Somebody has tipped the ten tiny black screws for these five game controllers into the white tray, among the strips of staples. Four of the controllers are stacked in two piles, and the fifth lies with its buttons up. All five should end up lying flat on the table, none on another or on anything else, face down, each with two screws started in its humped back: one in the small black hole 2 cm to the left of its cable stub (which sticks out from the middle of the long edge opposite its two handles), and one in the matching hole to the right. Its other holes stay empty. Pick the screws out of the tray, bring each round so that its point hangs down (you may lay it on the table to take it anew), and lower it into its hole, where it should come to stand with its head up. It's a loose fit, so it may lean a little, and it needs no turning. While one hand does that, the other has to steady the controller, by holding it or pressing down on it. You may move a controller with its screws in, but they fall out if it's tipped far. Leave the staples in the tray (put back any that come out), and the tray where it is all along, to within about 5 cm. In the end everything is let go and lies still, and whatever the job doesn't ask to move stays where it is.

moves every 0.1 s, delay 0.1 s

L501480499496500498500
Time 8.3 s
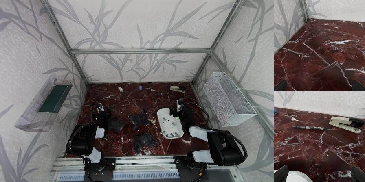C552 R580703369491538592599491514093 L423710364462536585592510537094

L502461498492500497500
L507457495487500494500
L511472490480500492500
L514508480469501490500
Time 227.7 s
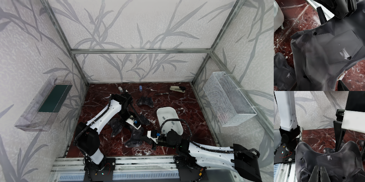C552 R504679299402513516516500599002 L493688318542584466434503425052

R500495500
R500497500 L498501501
hold
hold
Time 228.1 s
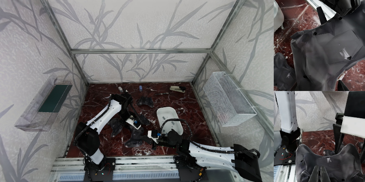C552 R504677299402511516516499599002 L493688318542584466434503425052

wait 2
R500503500
R501505500500500499500
R501507499499500498500
R501511499499500497500
R501511499499500497499
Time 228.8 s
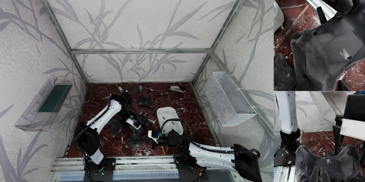C552 R504677299402510516516499599002 L493688318542584466434503425052

R501511500499500497500
R501511500499500497499
R501511500499500497499
R501511499498500497500
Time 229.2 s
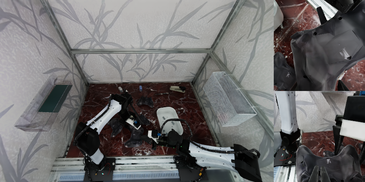C552 R504677299402510516516499599002 L492688318541585466434502425052

R501511499498500497500
R501511499499500497499
R501510500499500497500
R501509499
R502508499
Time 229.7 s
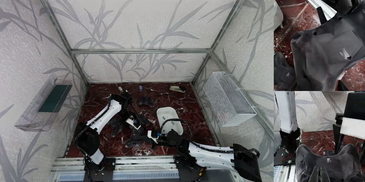C552 R504677299402511516516499599002 L492688318541585466434502425052

R502506499
R501504500
hold
hold
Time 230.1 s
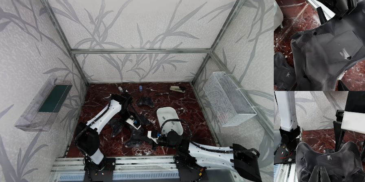C552 R504679299402512516516499599002 L492688318541585466434502425052

R500503500
R500504500
R500504500
hold
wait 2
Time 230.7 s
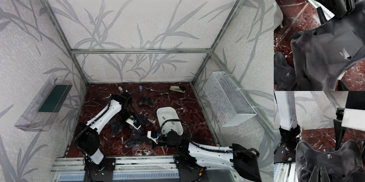C552 R504680299402513516516500599002 L492688318541585467434502425052

R500500500500500499514
R500500500500500499508
R500500500500500499505
hold
L502499500
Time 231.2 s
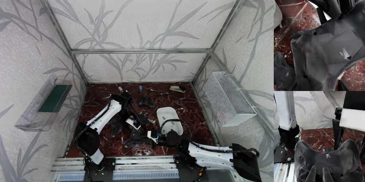C552 R504680300402513517517499599009 L492688318540585466434502425052

L502499500
hold
R500499500
R500498500
R500493500500500502500
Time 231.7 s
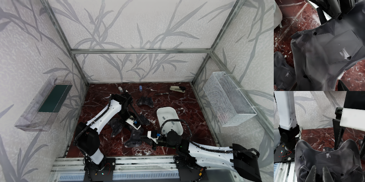C552 R504680299402514517517499599009 L492688318540585466434502425052

R500489499501500503500
R502485499502500505500
R505481499503501507500
R518480498503501507500
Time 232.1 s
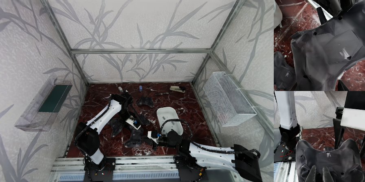C552 R505679299402513516516499599009 L492688318540585466434502425052

R531482495502501505500
R534495503496506500500
R528510511489511494500
R521525518482515488500
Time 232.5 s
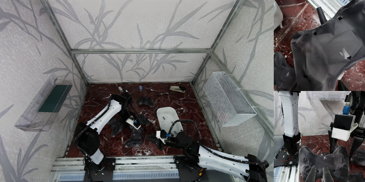C552 R514670298402505519519498598009 L492688318541585466434502425052

R519530523479517486500
R521521527479520488500
R522511528481522491500
R522508528482522492500
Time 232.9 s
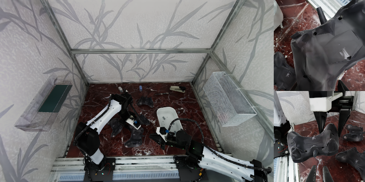C552 R520680304408525530534512593009 L492688318541585466434502425052

R523510527482522492500
R524511527482522492505
R523510526482522492505
R523510526483522492505
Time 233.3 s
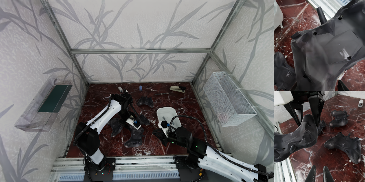C552 R527683311418540542553523582012 L492688318541585466434502425052

R523511526483522491500
R523512525483522491500
R523511525483521491500
R523510525483521492500
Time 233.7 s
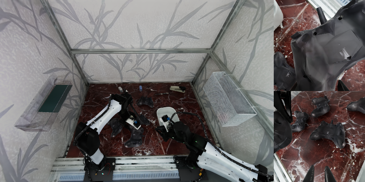C552 R533688318433557548571529564014 L492688318541585466434502425052

R523510524484521492500
R523510523484521492505
R523509522485520491505
R523509523485521491500
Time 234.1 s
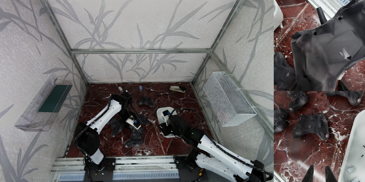C552 R540693324450573547585531543018 L492688318541585466434502425052

R524510522485521491500
R524512522484521490500
R525512521484520490500
R525513521484520490500
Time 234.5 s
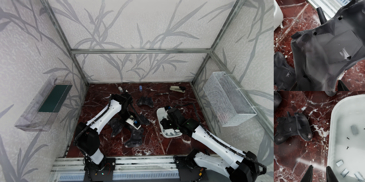C552 R546696331467585541594527520019 L492688318541585466434502425052

R525514519484520489500
R524519518484520489505
R524523517484520489505
R521533512485519489500
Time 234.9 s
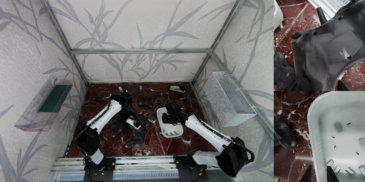C552 R552701338482594530598519498022 L492688318541585466434502425052

R518539508487517490500
R514538505489514491500
R511534505493512493500
R508528505496509495500
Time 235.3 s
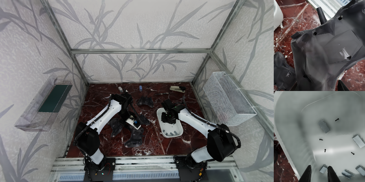C552 R556712340494598517598509482023 L492688318541585466434502425052

R505524506499507496500
R506523503499506496500
R507523501498505496500
R507520500498505496500
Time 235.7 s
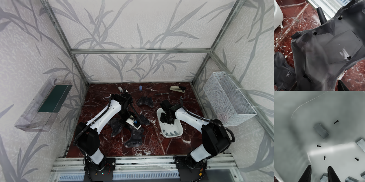C552 R556718341497599515597507477023 L492688318541585466434502425052

R507518500499504496500
R507517499499504496500
R507518499498504495500
R507518498498503495500
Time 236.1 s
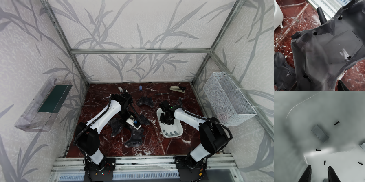C552 R556721341498599514597506474023 L492688318541585466434502425052

R507515498498503496500
R507511498499502496500
R507509498499502496500
R507509497499502496500
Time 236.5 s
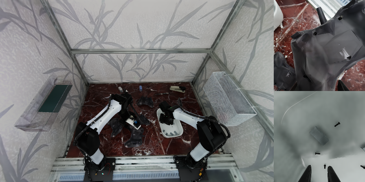C552 R556723342498599513596505473023 L492688318541585466434502425052

R507509497499502496500
R507509497499502496500
R507508497499501497500
R505505498
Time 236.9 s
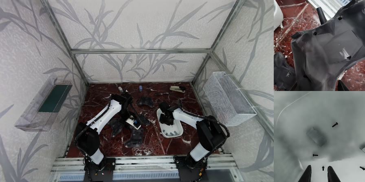C552 R557725341500599513596503472023 L492688318541585466434502425052

R502502500
hold
hold
hold
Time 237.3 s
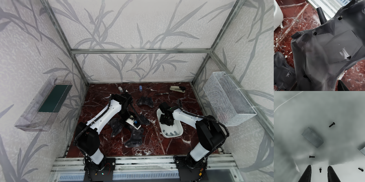C552 R557726341502599513596502472023 L492688318541585466434502425052

hold
R500501499499499499496
R500503499
R500504499498498499491
R499504499498497499493
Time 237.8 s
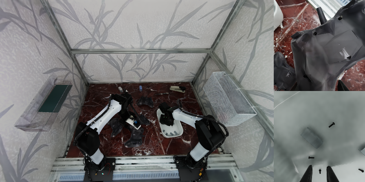C552 R558726341502599512596501472019 L492688318541585466434502425052

R499502500499497499500
hold
R498498502
R498497502
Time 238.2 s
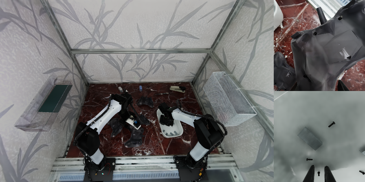C552 R558728340503599510596500473014 L492688318541585466434502425052

R498497502
R498497502
R499500502499499500500
R499502501
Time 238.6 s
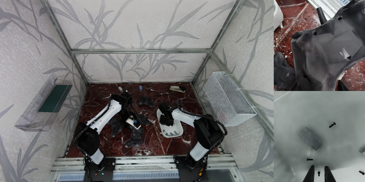C552 R558728341503599511597500474014 L492688318541585466434502425052

R500503500
R500502498
R500502498
R499502498
R499502498
R500502498
R500502499
R500502498
R500502498
R500502498
R500502498
R500502498
R500502498
R500496499501500501500
R500490498503500502500
R500491498
R500493497502500501500
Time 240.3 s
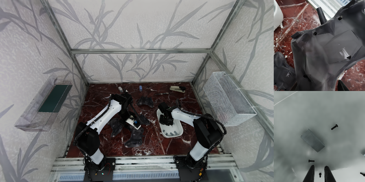C552 R558728341503599510597500475014 L492688318541585466434502425052

R500493498
R500493499
R501495499501501501500
R501498499500501500500
R501498499
R500497499
R501497499
R501498499
R501500499499500500500
R500502498
R500502499
R500502498
R500501499
R500502498
R500502499
R500502498
R500501499
R500502498
R500501499
R500502498
hold
R500501499
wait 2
R500499499
R500499499499500500487
R500500499499500500487
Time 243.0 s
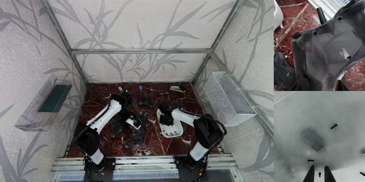C552 R557728341503599511597500475009 L492688318541585466434502425052

hold
R502499499
R502499499
R502499499
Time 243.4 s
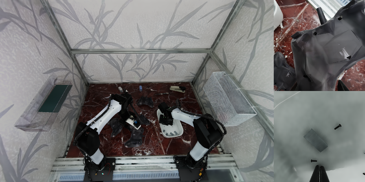C552 R557728341502599510597501475000 L492688318541585466434502425052

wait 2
R502493499
R502486499
R501487500
R499487505
R497488508504500501500
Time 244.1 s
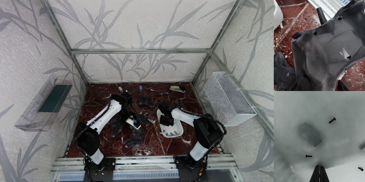C552 R558727339504600506597497475000 L492688318541585466434502425052

R497489509505500502500
R496489510505500502500
R496490510506500502500
R496490510505500502500
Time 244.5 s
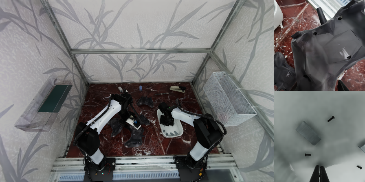C552 R558727339505600506597497475000 L492688318541585466434502425052

R497492508505500502500
R498493506504500501500
R499496504
R499499502
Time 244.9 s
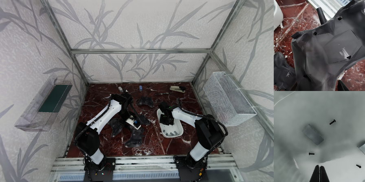C552 R558725340503600509597499475000 L492688318541585466434502425052

hold
hold
R499502501502501501500
R500503501504501502500
R500503500503501502524
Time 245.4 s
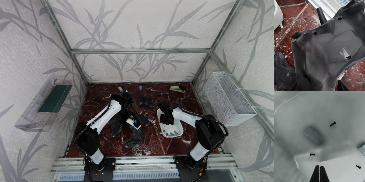C552 R557724341503599511597500475000 L492688318541585466434502425052

R502504497501500501524
R501504496500500500517
R502505495
R502505494
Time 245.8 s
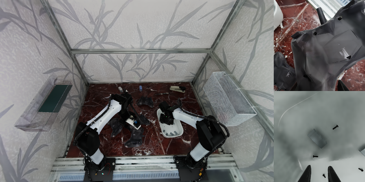C552 R557724342501599514597502475024 L492688318541585466434502425052

R503504494
R502503495
R501501497
hold
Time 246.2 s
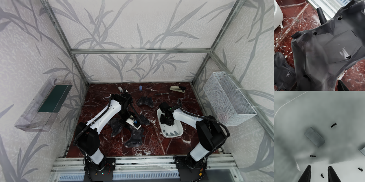C552 R558725341502599513597502475024 L492688318541585466434502425052

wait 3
R500501497500494500500
R498501494501488500500
R497501492502482500500
R495500493502479500500
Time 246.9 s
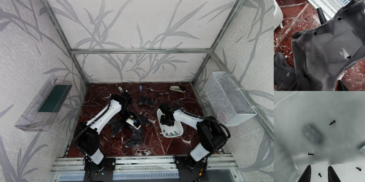C552 R558725339502599513598501479024 L492688318541585466434502425052

R494500496502483500500
R493500497502482500500
R493501495502481500500
R494501496501484500500
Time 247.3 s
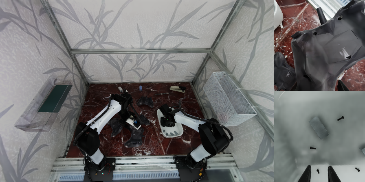C552 R558726338500599515600501494024 L492688318541585466434502425052

R495500498501489501500
R495500501501493501500
R495500500500496501500
R496500500500497501500
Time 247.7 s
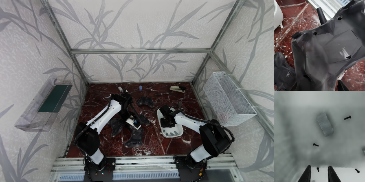C552 R558726337499599516600500503024 L492688318541585466434502425052

R496500500500497501500
R496500500
R497500500
R497500500
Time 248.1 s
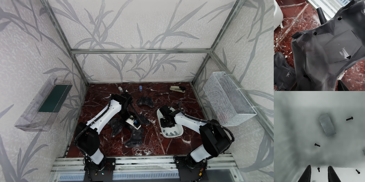C552 R557726337499599517600500505024 L492688318541585466434502425052

hold
hold
hold
hold
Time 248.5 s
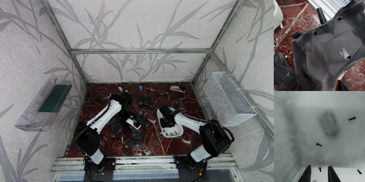C552 R557726337498599516600501506024 L492688318541585466434502425052

hold
R500501500
R500503499499500499500
R501505499498500499492
R501506498497500499492
R502506498497501499495
R502505499
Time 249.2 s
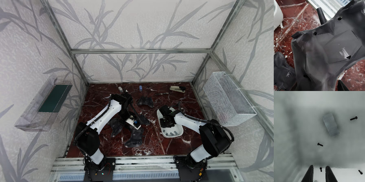C552 R556726337498599516600501506017 L492688318541585466434502425052

R502504499
R502504499
R502504499
R501503500
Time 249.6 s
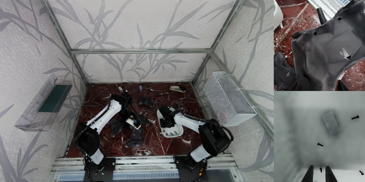C552 R556727336498599515600501507017 L492688318541585466434502425052

R501503500
R500504501499500499500
R500503501
R500502501
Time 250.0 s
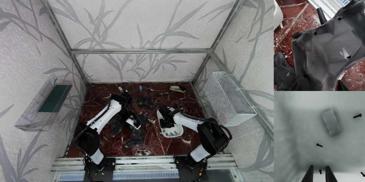C552 R557728336499599513600500507017 L492688318541585466434502425052

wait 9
R500500500
R500499500
R500499500500500500484
R501499500500500500484
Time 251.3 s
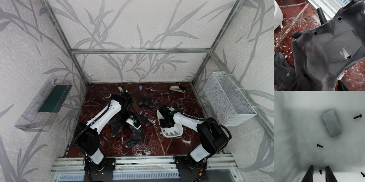C552 R556728336499599513600500507011 L492688318541585466434502425052

R502500499
R501499498
R501499498
R501499498
R502500499
R502500498
R502493498
R502486497
R502485494
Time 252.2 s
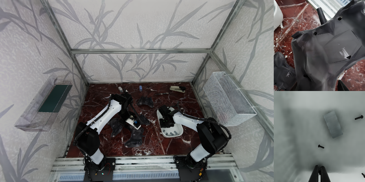C552 R556728336499599513600500507002 L492688318541585466434502425052

R501484493
R499488491
R499493487
R500502487
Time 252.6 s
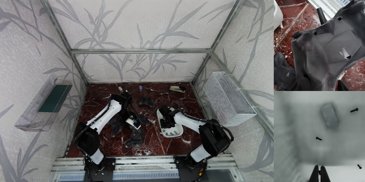C552 R557725334500599512600500507002 L492688318541585466434502425052

R501508491
R500505499502502501499
R498501503503502501499
R497499504503502501499
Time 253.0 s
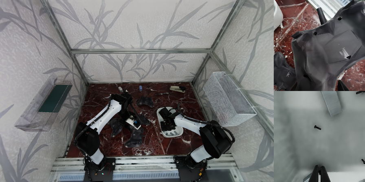C552 R558728331500599511600499507002 L492688318541585466434502425052

R498499503
R499499502
hold
hold
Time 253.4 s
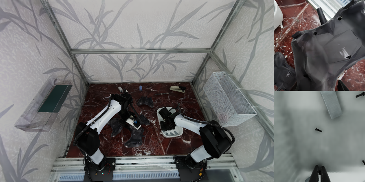C552 R557727331500599512600500506002 L492688318541585466434502425052

hold
R500499500501500500514
R500499500501500500511
R500499500501499500508
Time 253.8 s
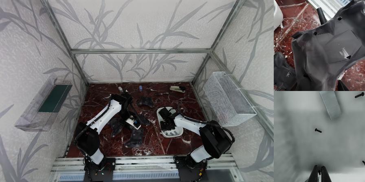C552 R557728331500599513600499506009 L492688318541585466434502425052

hold
hold
hold
R499493500
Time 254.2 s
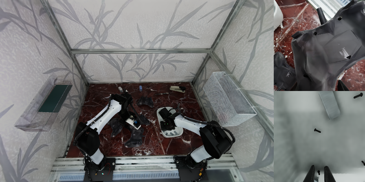C552 R557728331500599513600499506013 L492688318541585466434502425052

R499486500
R499486501500497501505
R498488503501494501505
R496494506501490501510
R496499507502488502507
